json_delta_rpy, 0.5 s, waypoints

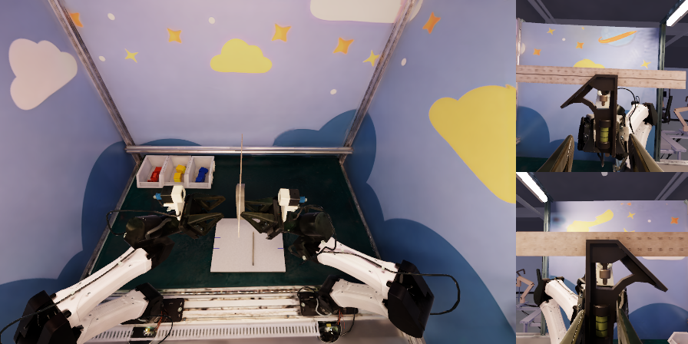R 141 -21 418, 2 87 48, 100 -2 -2, 27. L 146 48 423, 3 -89 45, -100 0 6, 51. Camera -156 -26 891, 67 -5 -74, -4 -100 3

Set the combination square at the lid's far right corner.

{"right": {"position": {"x": 0.0, "y": 0.0, "z": -0.1}, "rotation": {"roll": -0.7, "pitch": 0.4, "yaw": -0.3}, "grip": 0.00}, "left": {"position": {"x": -3.3, "y": -7.3, "z": 6.1}, "rotation": {"roll": -1.0, "pitch": -2.8, "yaw": 0.0}, "grip": 0.53}}
